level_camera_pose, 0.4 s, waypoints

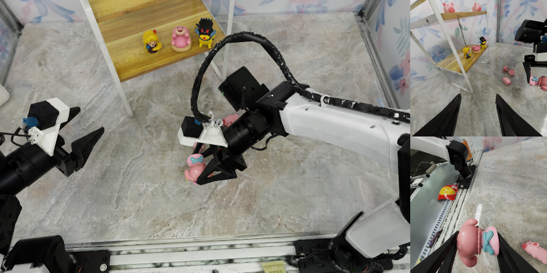R -15 584 216, -72 58 -38, -24 31 92, 57. L -227 484 271, 56 25 79, 77 18 -61, 62. Camera 701, 0 89 45, 100 0 0
R496646304428558462476531592057 L443621318556525579577518439062

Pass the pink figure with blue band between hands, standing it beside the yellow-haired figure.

R490631308419540457481551584054 L450615315571510570564533430063
